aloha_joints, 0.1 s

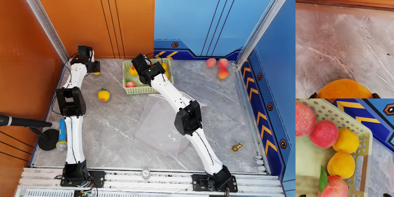R joints 38 150 149 -57 39 -6, 541 -24 151, 72 -25 -64, 26 -76 59, 77. L joints 6 154 140 -41 2 0, 644 361 45, 57 2 -82, 8 -100 3, 54. Camera -99 -11 933, 51 3 -86, 3 -100 -1
[0.099, 2.688, 2.446, -0.723, 0.043, -0.008, 0.58, 0.656, 2.610, 2.595, -0.990, 0.687, -0.111, 0.82]

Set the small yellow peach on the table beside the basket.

[0.102, 2.692, 2.451, -0.729, 0.006, -0.011, 0.53, 0.655, 2.602, 2.565, -0.976, 0.686, -0.112, 0.83]
